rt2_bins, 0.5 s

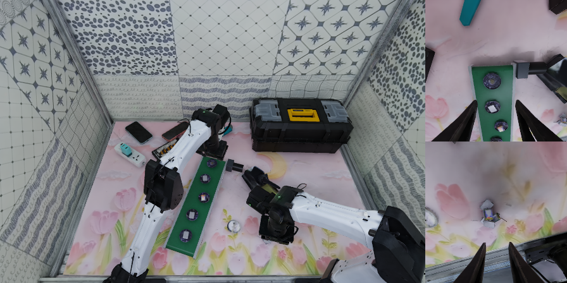R 144 -148 66, -6 -8 -100, -28 -96 9, 34. L 449 53 114, 14 -7 -99, -35 -94 2, 59. Camera -111 59 887, 64 0 -77, 0 -100 0

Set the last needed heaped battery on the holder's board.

0 136 139 125 120 128 86 155 127 128 115 128 128 128 82
